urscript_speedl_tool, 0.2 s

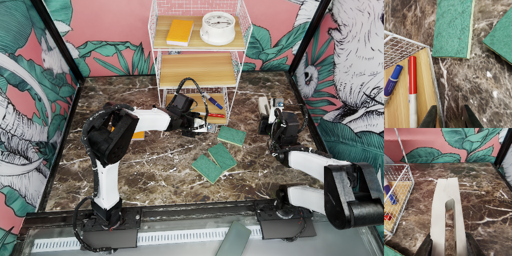R 305 703 546, -2 36 93, 100 0 2, 33. L 47 773 534, 62 73 30, -19 51 -84, 28. Camera 838, 0 82 57, 100 0 0

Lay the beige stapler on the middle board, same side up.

speedl(in_tool([0.044, -0.107, -0.094, 0.02, 0.02, 0.00]), a=5) # right
rq_move(255) # right
speedl(in_tool([0.018, 0.053, -0.014, -0.28, 0.31, -0.07]), a=5) # left
rq_move(176) # left
